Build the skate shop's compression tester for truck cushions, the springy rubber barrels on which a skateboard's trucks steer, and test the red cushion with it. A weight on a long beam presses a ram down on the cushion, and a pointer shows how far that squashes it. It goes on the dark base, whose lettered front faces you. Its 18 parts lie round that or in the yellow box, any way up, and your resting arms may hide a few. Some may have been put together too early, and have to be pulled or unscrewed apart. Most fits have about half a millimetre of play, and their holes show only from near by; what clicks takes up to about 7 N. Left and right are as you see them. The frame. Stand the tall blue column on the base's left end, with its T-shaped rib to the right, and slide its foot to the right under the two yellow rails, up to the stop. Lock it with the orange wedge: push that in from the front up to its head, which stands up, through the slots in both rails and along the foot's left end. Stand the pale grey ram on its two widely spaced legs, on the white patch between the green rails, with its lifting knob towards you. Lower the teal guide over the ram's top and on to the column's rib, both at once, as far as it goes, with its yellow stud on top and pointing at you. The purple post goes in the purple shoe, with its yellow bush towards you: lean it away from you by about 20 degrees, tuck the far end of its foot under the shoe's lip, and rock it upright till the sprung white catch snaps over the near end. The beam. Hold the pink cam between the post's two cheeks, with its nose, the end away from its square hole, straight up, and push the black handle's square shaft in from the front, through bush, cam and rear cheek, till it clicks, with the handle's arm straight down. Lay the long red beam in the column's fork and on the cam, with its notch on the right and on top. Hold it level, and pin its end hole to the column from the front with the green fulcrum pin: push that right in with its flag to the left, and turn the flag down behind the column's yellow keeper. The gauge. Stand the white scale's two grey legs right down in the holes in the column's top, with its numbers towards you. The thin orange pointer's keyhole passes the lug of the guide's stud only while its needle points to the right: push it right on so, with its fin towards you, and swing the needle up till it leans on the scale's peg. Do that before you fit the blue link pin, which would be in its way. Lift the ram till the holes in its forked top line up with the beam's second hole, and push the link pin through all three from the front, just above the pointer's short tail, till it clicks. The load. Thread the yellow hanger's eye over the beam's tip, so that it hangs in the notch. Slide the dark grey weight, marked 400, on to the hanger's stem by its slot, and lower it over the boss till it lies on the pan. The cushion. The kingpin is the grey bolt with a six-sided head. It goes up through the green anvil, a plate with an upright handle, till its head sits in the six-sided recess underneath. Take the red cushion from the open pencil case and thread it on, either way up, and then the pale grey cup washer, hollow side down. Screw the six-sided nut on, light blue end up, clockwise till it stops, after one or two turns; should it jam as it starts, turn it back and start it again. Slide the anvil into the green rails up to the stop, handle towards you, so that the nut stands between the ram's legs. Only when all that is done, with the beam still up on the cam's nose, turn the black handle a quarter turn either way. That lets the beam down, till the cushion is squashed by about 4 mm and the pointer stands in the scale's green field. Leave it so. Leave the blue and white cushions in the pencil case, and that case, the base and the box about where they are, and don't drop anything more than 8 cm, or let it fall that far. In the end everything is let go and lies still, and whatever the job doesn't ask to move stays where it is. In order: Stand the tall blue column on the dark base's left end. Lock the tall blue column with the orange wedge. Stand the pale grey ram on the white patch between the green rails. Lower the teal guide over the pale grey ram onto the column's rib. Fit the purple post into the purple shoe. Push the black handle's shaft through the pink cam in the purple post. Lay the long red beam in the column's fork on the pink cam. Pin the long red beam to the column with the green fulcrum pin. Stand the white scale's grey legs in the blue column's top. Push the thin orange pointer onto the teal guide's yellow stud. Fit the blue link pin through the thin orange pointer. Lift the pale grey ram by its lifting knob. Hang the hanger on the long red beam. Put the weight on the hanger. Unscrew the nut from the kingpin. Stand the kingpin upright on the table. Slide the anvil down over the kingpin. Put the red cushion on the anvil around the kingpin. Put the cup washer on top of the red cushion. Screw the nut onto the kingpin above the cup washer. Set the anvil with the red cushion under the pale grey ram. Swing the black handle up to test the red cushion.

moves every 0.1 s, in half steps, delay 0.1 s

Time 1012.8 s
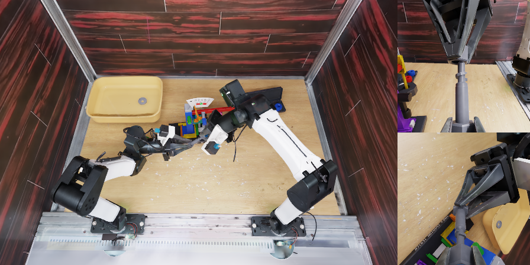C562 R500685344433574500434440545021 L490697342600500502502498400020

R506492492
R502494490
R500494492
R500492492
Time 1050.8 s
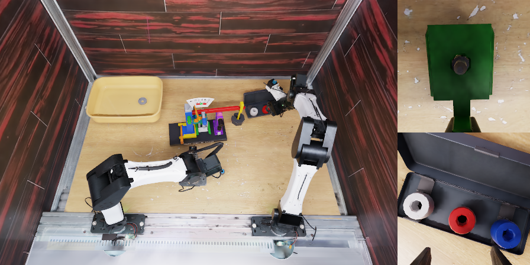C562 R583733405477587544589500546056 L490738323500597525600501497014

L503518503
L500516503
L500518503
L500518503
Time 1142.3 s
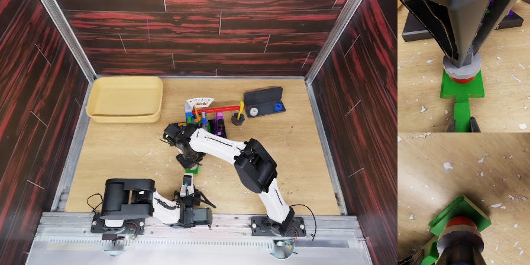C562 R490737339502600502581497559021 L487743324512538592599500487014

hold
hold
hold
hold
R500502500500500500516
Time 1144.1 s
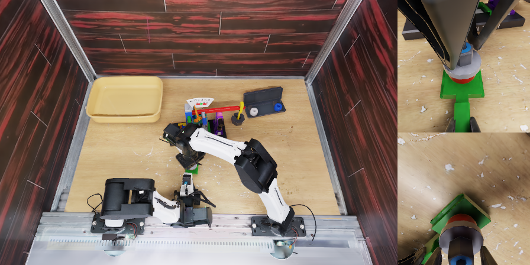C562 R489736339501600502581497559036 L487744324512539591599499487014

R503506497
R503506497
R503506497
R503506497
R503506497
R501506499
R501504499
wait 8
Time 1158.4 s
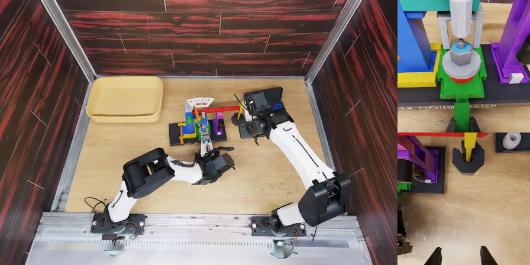C562 R543705359492591540599504512037 L504738362494542591600499507014

L499500517
L501500518504496502490
L501500521506496500490
L499500520506496500490
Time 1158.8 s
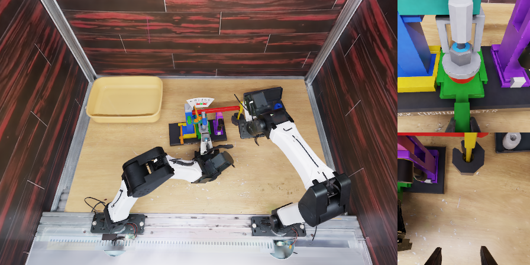C562 R543705359492591540599504512037 L503738364494542591600499506014

L499500523506496500490
L500500524506494500490
L500500524506494500490
L500500530506494500490
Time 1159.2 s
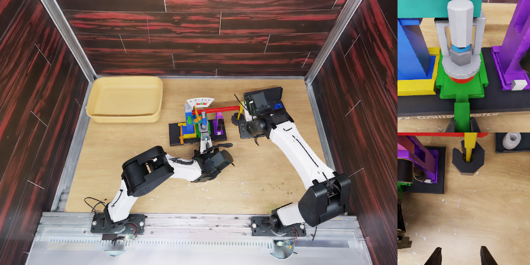C562 R543705359492591540599504512037 L503738365495542591600500506014

L499500534506494500490
L500500530506496500490
L500500500500500500490
L500500500
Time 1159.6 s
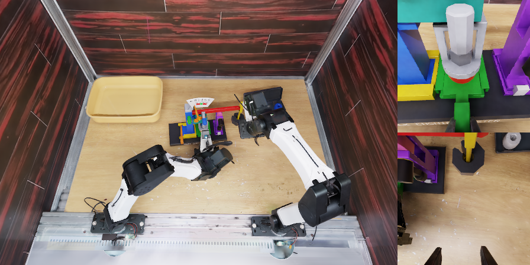C562 R543705359492591540599504512037 L503738367494542590600500506014

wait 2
L500502503
L500504506501496501490
L498506507
L500508508503494500490
L500508511503494500490
L499510514503494500490
L498508515504494502490
L498510515504494502490
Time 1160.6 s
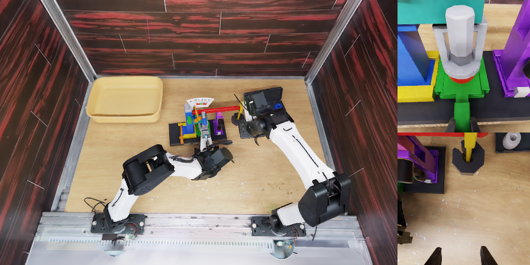C562 R543705359492591540599504512037 L503738367494542590600500507014

L499510517504496502490
L498510518
L498508518
L498508515
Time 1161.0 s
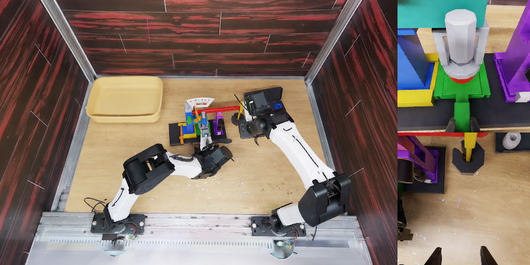C562 R543705359492591540599504512037 L503739369494542591600499507014

L498508515
L498508515
L498508515
L498508515
L498508515
L498508515
L498508515
L498508515
L498508510
L497506506503498500490
L498506504
L497506506
L497506506
L497506506
L497506506
L497506506
L497506506
L497506506
L497506506
L497506506
L497506506
L497500500
L499494493
L499494493503498500516
L497494494501498501516
L497492494503498500514
L507484496506498497500
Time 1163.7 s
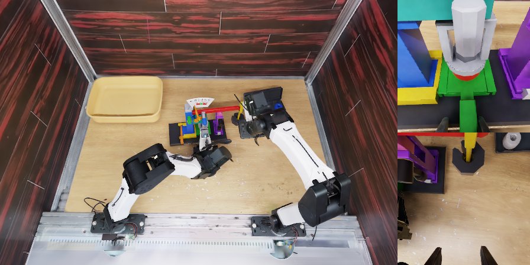C562 R543705359492591540599504512037 L502740368492543590600502507028

L510482496507498496500
L510482496507498496500
L510482496507500496500
L509482498507498496500
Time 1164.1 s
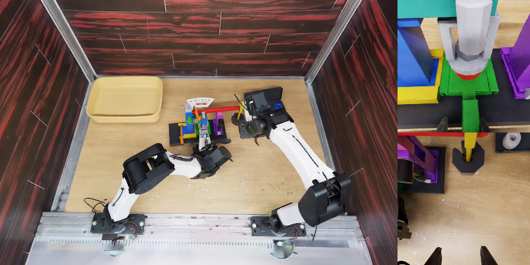C562 R543705359492591540599504512037 L501740368492544590600502508028

L507482499507498496500
L507482499507498496500
L506484500506500497500
L507488502
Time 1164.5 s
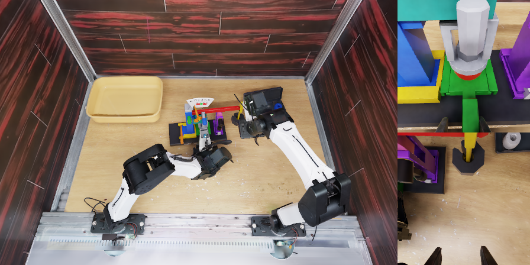C562 R543705359492591540599504512037 L501739368491542590600502509028

L506490503
L507492502
L506494500
L503496500
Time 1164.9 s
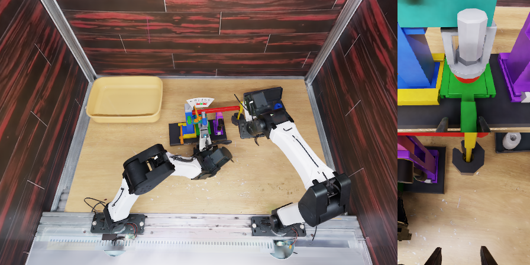C562 R543705359492591540599504512037 L502738368492541591600501509028

hold
hold
hold
hold
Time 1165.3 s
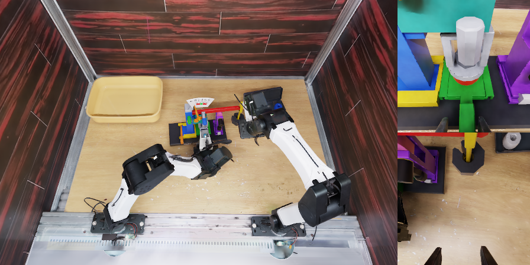C562 R543705359492591540599504512037 L502738368492540591600500509028

hold
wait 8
R508494500513490505500 L502494479
R517488498525480512500 L506486459
R523482495536472516500 L516470444506500500500
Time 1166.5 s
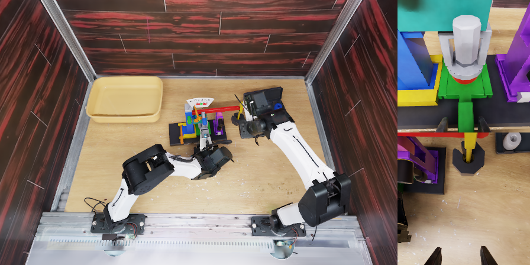C562 R544705359490591541599505513037 L503737367493541591600500508028

R520468498545464519500 L521460443513498502500
R508460506550460522500 L527448461527492503512
R505464509550456522500 L538438479538490503512
R503466506552454521500 L545432505545488502507
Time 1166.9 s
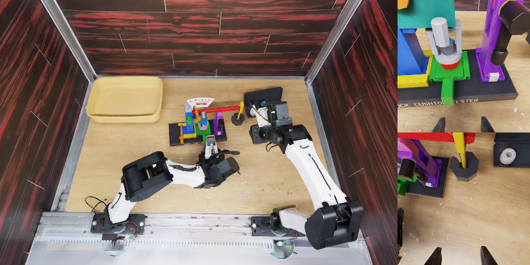C562 R551703357477581554596510525037 L509731358497536593600499503036

R501464504552454521500 L549440518549488506500
R497462503550454519500 L545456534546488509500
R493460501547456516500 L539460540544488509500
R489464500543460515500 L537458540538490503500
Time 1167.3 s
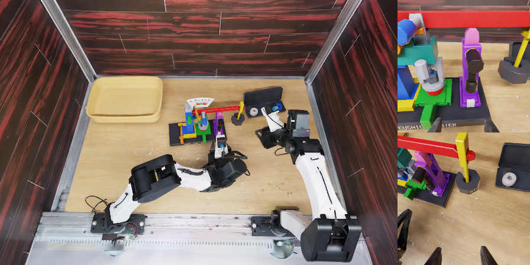C562 R555701357463568563591513539037 L517723359496517598600499504040

R490464495545460516500 L521462529527490500500
R496464493546458517500 L503472521516492496500
R493468493538466514500 L491486514507492499500
R491468490539464513500 L492502512503494500500
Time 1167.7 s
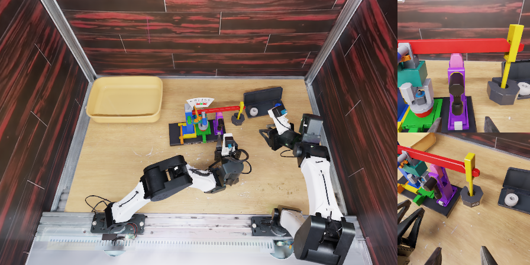C562 R559698358448552568583511554037 L523717362495502600600499505040

R489474488536464513500 L494510511501494501500
R493480487533466513500 L494512511
R493486490525474510500 L495514510
R489484488524474511500 L497518506
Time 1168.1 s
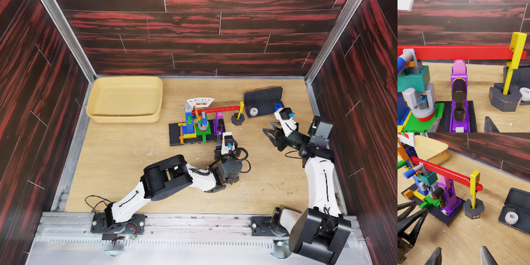C562 R560695358438539568576507565037 L522716363493500600600498507040

R492484488524474511500 L500514503
R499488487525474512500 L503508500
R498488486525476512500
R492488486519480509500
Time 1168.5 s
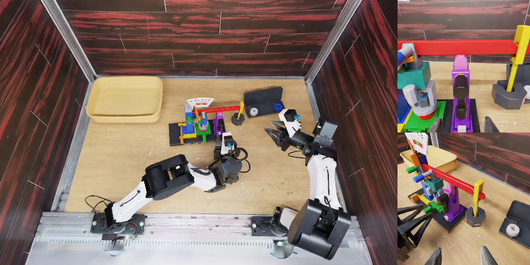C562 R561693357431530566570504572037 L522718364492501600600499508040

R488490487514484506500
R486496488510488505500
R491498490507492505500
R492500491504494504500
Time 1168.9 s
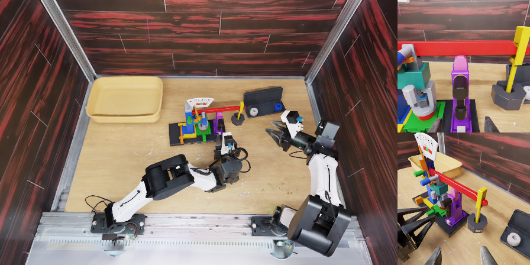C562 R561692357427525564566500575037 L522718364492501600600499508040

R492502491501494504500
R493500493
R495500494
R497502497
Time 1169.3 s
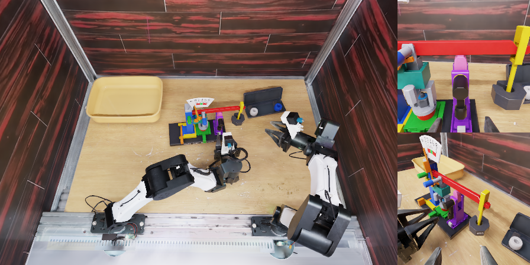C562 R560691356425522563564499577037 L522718364492501600600499508040

R499504499
hold
hold
hold
L496500520
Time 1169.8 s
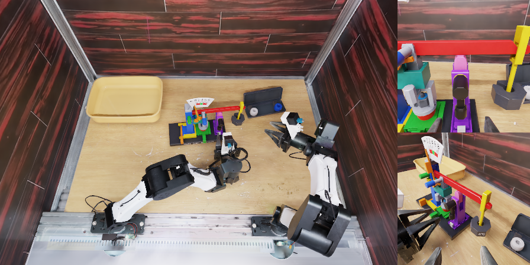C562 R560692356425522562564500577037 L522718364492501600600499508040

L493500537
L491498549
L494498538
L503498530
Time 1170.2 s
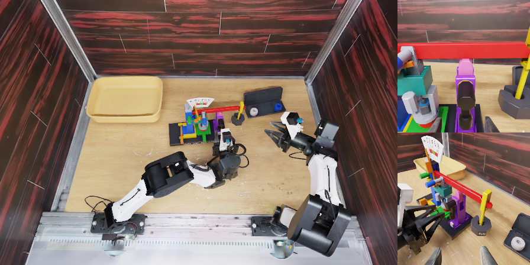C562 R560692356425522562564500577037 L520718368490501599599500510040

L509500522
L509500522
L503500524
L503498524
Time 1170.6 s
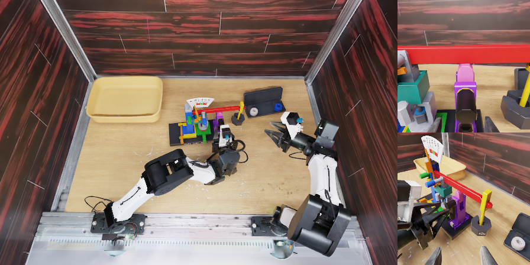C562 R560692356425522562564501577037 L520718372490501599599500510040

L505496523
L505496520
L505498517
L504500513
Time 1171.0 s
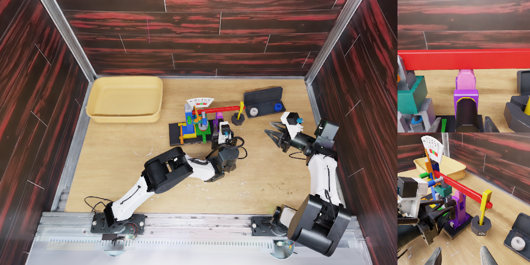C562 R560692356425522562564501577037 L519718376490501599599500510040

L505500509
L506498503
L506498503
L506496503
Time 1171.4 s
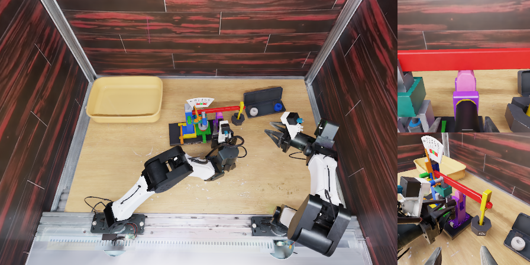C562 R560692356425522562564501577037 L519718377490501600600501510040

L506496503
L504498502
hold
hold
hold
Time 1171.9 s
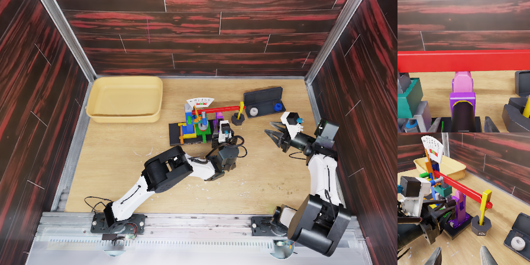C562 R560692356425522562564501577037 L520718377491501600600500509040

hold
L499500501500500500460
L499500501500498500460
L499500501500498500481
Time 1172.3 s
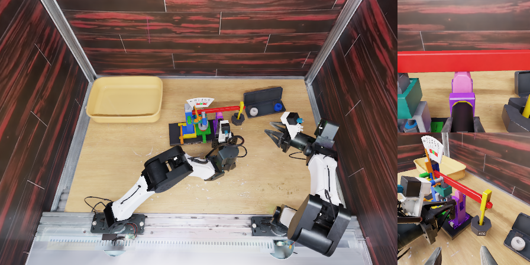C562 R560692356425522562564501577037 L520718377492501600600500508019

L499498501500498500482
L499500499500498500482
L497500500
L499500501502500487490
L500500503503500473490
L501500501504500463490
L499500501503500456490
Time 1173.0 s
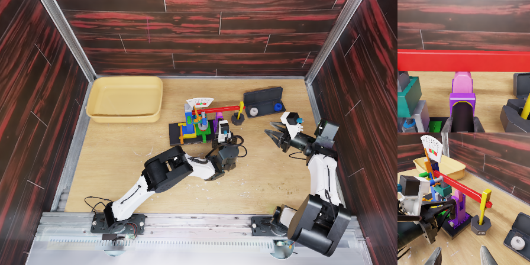C562 R560692356425522562564500577037 L520718377492501600599494508019

L499500501503498453490
L499500501505498449490
L499500501505498449490
L499500501506500448490
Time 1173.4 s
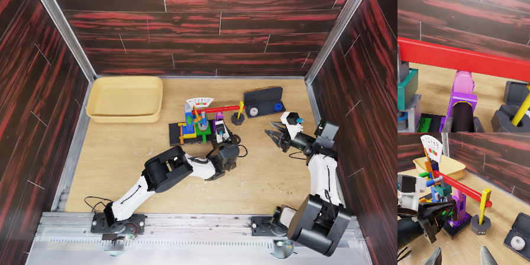C562 R560692356425522562564501577037 L521718377492501600597476508019

L499500501505500446490
L499500501505500446490
L497500500505498446490
L497500500505498446490
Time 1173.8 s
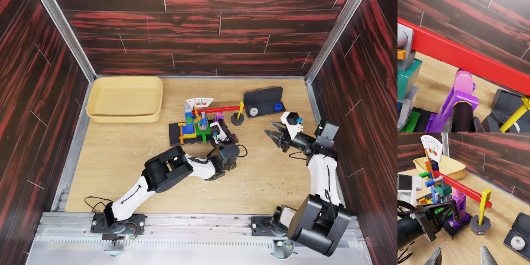C562 R560692356425522562564501577037 L521718377492501600589454508019

L499500501505498449490
L499500501505498449490
L499500501503498451490
L499500501505500452490
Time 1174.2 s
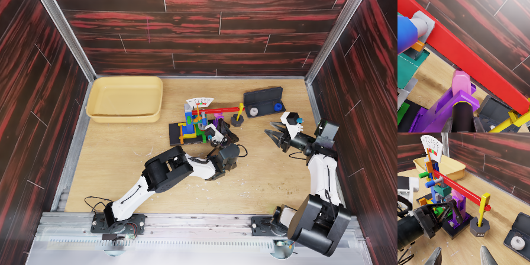C562 R560692356425522562564501577037 L521718377491501600575434507019

L499500501503500453490
L499500501503500453490
L497500500505498452490
L497500500503498453490
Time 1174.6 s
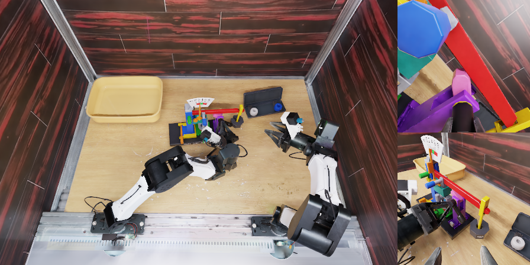C562 R560692356425522562564501577037 L521718377491501600558419506019

L499500501503500453490
L500500500505500452490
L500500500505500452490
L500500500505500452490
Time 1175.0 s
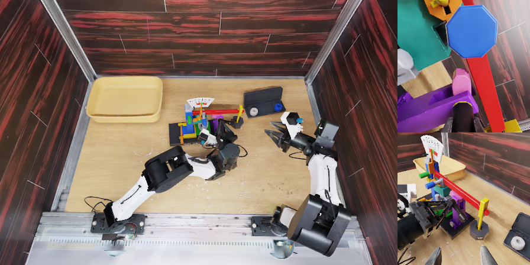C562 R560692356425522562564501577037 L521718377490501600540408505019

L500498500505500452490
L500498500503500451490
L500498500503500451490
L500498500503500451490
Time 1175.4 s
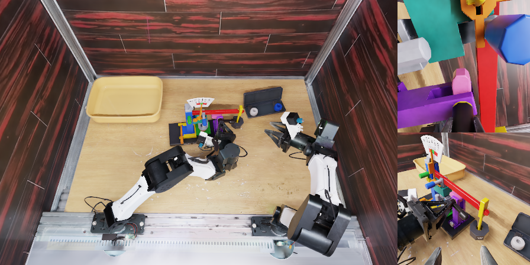C562 R560692356425522562564501577037 L521718377490501600518402503019

L500498500505500452490
L500498500503500453490
L499498501503500465490
L500498500501500477490
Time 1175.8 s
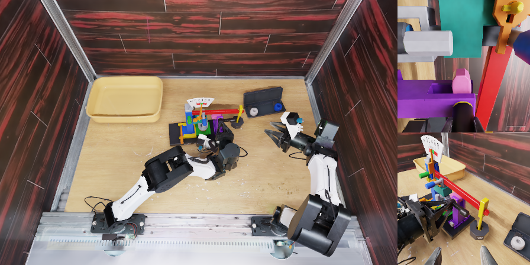C562 R560692356425522562564501577037 L521718377490501600496400501019

L500498500500500489490
hold
hold
hold
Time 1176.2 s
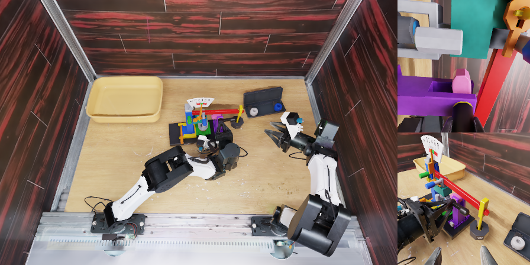C562 R560692356425522562564501577037 L521718377490501599490401500019

hold
L499498501
L499498501500500503522
L499498501500500503522
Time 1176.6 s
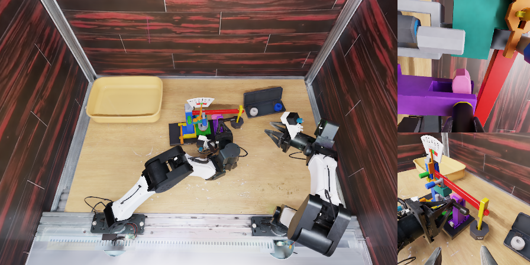C562 R560692356425522562564501577037 L521718377490501599488401500020

L499498501500500503518
hold
L501496499
L503496497
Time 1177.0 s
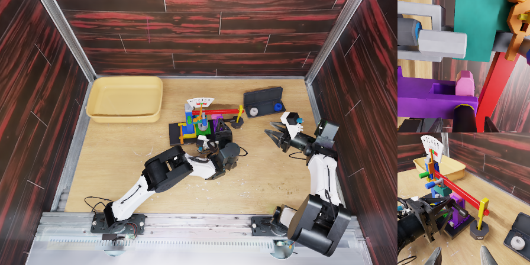C562 R560692356425522562564501577037 L520718378489501599489401500040

L503496497
L501496499
L501496499
L501496499
L501496499
hold
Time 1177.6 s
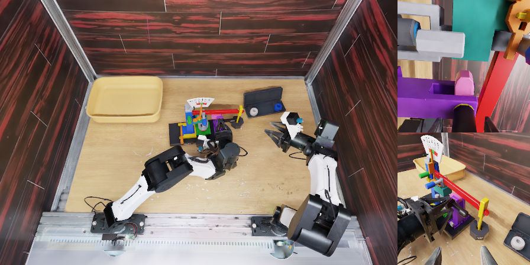C562 R560692356425522562564501577037 L520718378490501599490401500040

hold
hold
L502498479
L504500461
